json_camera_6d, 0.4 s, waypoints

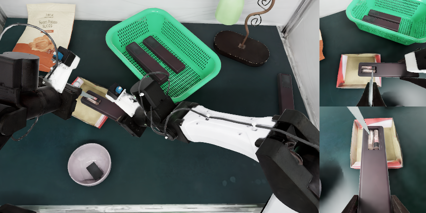R -105 27 714, -66 1 75, 49 -76 43, 47. L -212 -38 612, 32 -23 92, 88 43 -20, 4. Camera 728, 5 -47 -88
{"right": {"position": [-0.105, 0.027, 0.714], "rotation": [-0.578, -0.651, -0.492, 0.485, -0.759, 0.434], "gripper": 0.047}, "left": {"position": [-0.212, -0.038, 0.612], "rotation": [0.354, -0.873, -0.336, 0.879, 0.433, -0.199], "gripper": 0.004}}

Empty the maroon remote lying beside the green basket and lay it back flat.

{"right": {"position": [-0.105, 0.027, 0.714], "rotation": [-0.579, -0.651, -0.491, 0.485, -0.759, 0.434], "gripper": 0.001}, "left": {"position": [-0.208, -0.036, 0.626], "rotation": [0.337, -0.883, -0.326, 0.880, 0.418, -0.225], "gripper": 0.000}}
